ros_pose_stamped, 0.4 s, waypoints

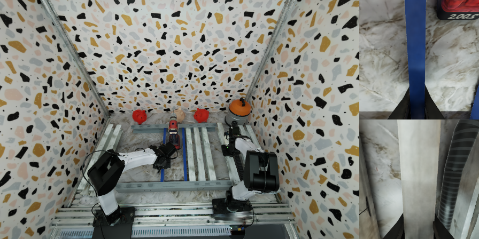R 286 -367 50, 24 -7 -97, -5 -100 6, 34. L 250 54 29, 25 -1 -97, -6 -100 0, 16. Camera -144 -22 891, 67 -5 -74, -9 -100 -1
right_pose: {position: {x: 0.2859, y: -0.3667, z: 0.0499}, orientation: {x: 0.992, y: -0.019, z: 0.123, w: 0.034}}
right_gripper: {position: 0.0336}
left_pose: {position: {x: 0.2501, y: 0.0536, z: 0.0290}, orientation: {x: 0.991, y: -0.031, z: 0.127, w: 0.002}}
left_gripper: {position: 0.0160}

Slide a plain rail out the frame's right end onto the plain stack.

right_pose: {position: {x: 0.2625, y: -0.3737, z: 0.1519}, orientation: {x: 0.993, y: -0.001, z: 0.111, w: 0.030}}
right_gripper: {position: 0.0000}
left_pose: {position: {x: 0.2486, y: 0.0556, z: 0.0270}, orientation: {x: 0.992, y: -0.032, z: 0.121, w: 0.000}}
left_gripper: {position: 0.0000}
